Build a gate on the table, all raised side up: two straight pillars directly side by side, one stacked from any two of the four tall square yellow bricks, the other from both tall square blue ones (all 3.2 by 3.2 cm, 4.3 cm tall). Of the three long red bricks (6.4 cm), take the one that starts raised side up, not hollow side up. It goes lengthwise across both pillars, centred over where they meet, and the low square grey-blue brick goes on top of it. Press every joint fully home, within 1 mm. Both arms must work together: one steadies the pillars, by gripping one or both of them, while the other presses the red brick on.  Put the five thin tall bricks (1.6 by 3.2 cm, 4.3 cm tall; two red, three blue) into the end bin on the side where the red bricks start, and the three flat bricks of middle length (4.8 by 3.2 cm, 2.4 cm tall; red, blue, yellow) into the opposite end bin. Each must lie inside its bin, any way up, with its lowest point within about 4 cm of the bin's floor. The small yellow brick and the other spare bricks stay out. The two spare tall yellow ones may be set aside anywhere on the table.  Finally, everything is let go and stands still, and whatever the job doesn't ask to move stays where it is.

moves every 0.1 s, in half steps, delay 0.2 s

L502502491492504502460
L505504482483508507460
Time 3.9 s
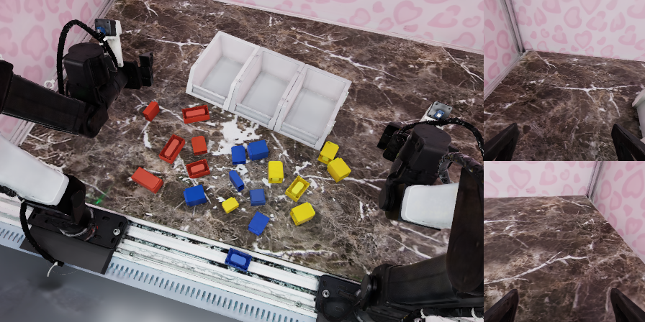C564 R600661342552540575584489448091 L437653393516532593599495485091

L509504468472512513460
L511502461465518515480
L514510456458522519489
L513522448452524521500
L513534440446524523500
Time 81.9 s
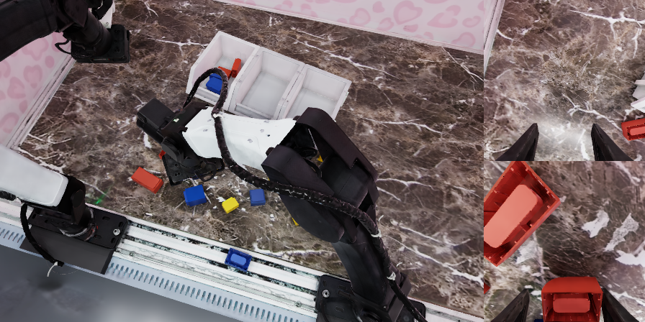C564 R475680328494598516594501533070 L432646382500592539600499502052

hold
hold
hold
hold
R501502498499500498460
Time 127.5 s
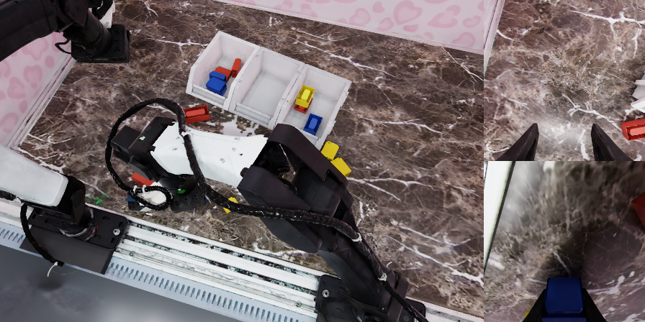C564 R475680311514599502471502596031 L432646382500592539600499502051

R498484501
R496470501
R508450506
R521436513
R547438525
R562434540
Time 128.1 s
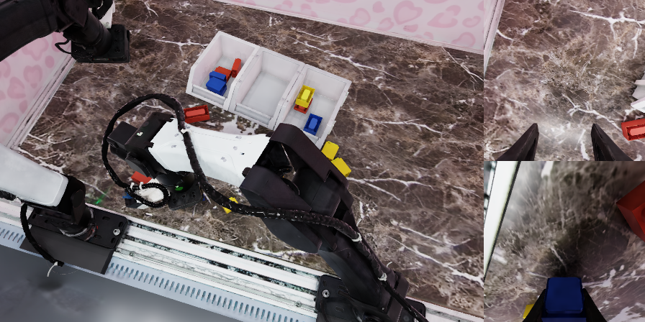C564 R475677312514599502471502596031 L432646382500592539600499502051

R565436543503500503490
R572448543
R575462540
R578468543502496499490
R579472547
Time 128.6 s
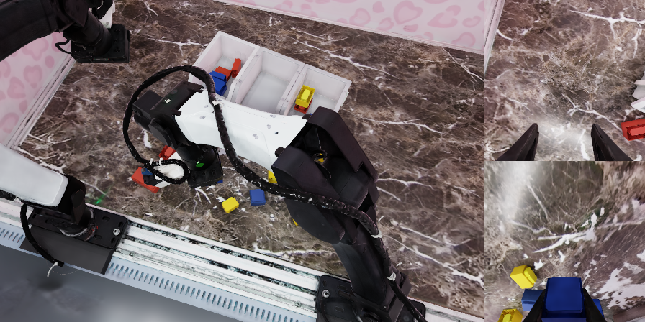C564 R486669320513599501474502597031 L432646382500592539600499502051

R576472550504496501490
R574474553506496500490
R573478553507496502490
R568484551507494502490
R560486545509494502490
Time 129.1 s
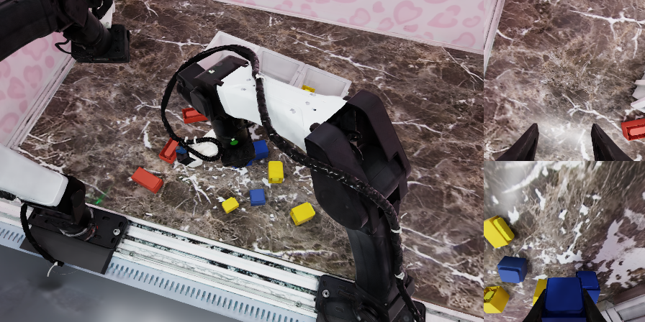C564 R502668330514599499476505597031 L432646382500592539600499502051

R545484539509494502490
R527482525509494502490
R521486521509494502490
R518490518509494502490
R520494517508496500490
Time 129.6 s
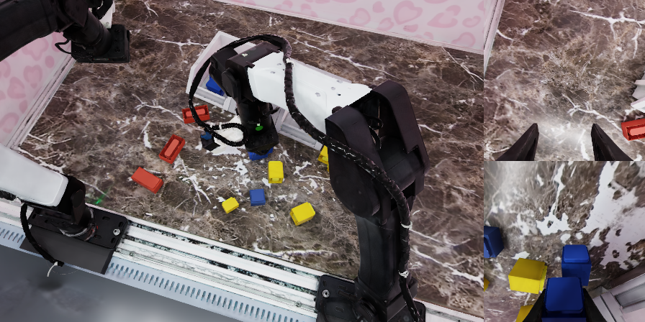C564 R512668337514599499476505597031 L432646382500592539600499502051

R520492519508498500490
R518490518508498500490
R517492516506498500490
R517496514506498500490
R519496513506498500490
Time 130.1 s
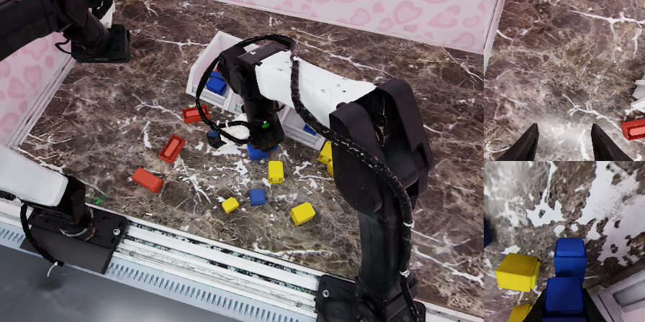C564 R515670340514599499475504597031 L432646382500592539600499502051

R513496509
R509492508
R504488507506498500490
R504488505
R503488503
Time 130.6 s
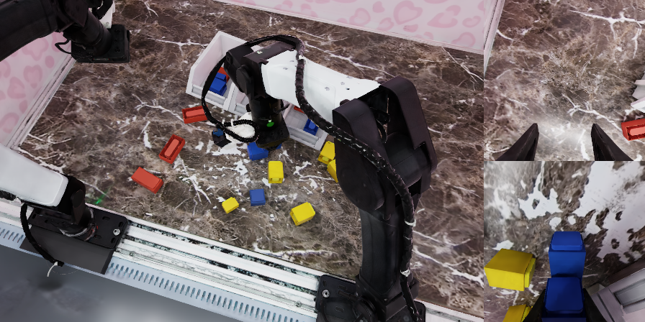C564 R517671341513599500475504597031 L432646382500592539600499502051

R503488503
R503488503
R501488504
R501490504
R501496502
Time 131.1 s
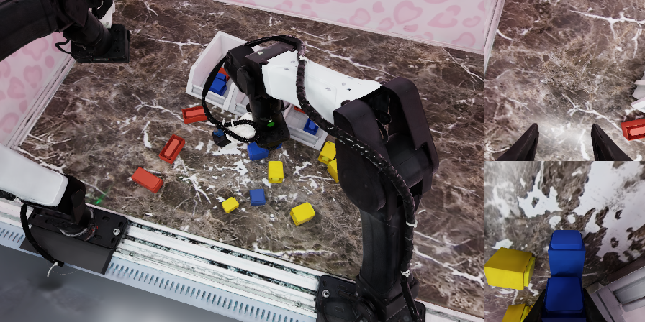C564 R517670341513599501474503597031 L432646382500592539600499502051

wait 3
R477502492
R454502487
R428502482
R408504478
R429514480496504499490
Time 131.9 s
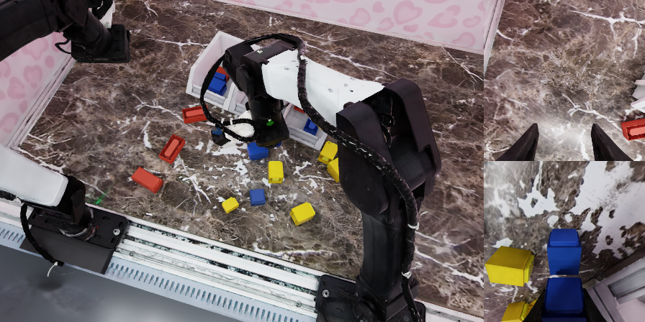C564 R513668341512599504474499596031 L432646382500592539600499502051

R442524476491506497490
R446526474491508497490
R446526479493508496490
R449528476493506498490
R468540478493504496490
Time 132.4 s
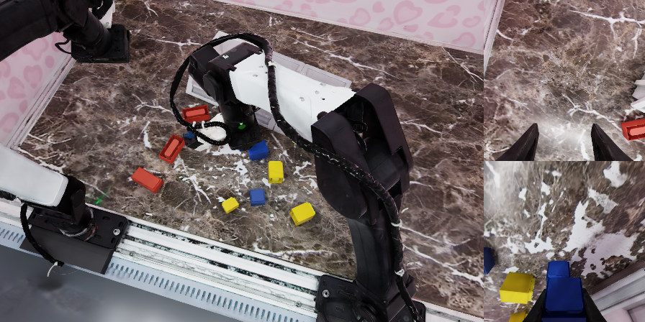C564 R502667339512599506473497596031 L432646382500592539600499502051

R490552486491504497490
R500560492493504496490
R502564493493504498490
R498562494493504498490
R495550497496502499490
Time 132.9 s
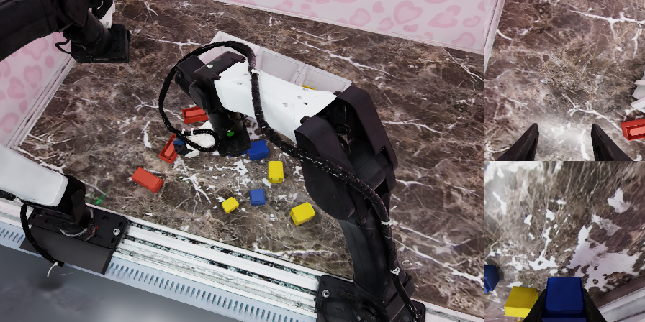C564 R498672337513599504473499596031 L432646382500592539600499502051

R498544501
R504542499494502500490
R506540498494504500490
R511536501494504500490
R513534500494502500490
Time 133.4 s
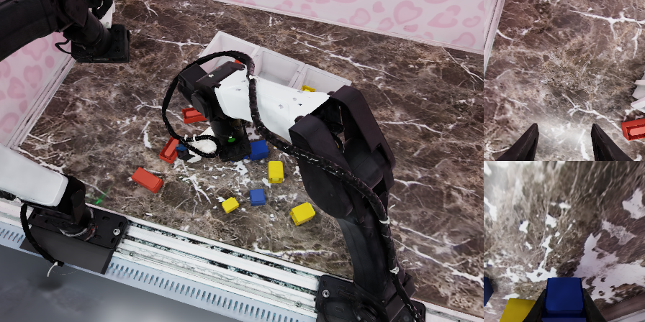C564 R498676337513599505474499597031 L432646382500592539600499502051

R508528498494500500490
R503524497
R497520497
R496520495
R496520495
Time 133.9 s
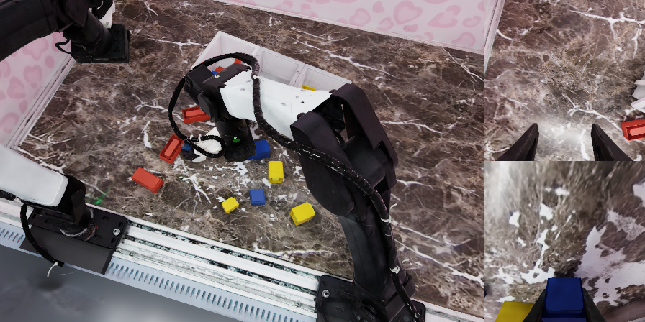C564 R500677337513599504475499597031 L432646382500592539600499502051

R496520495
R498518494
R501518496
R501512496
R501506498
hold
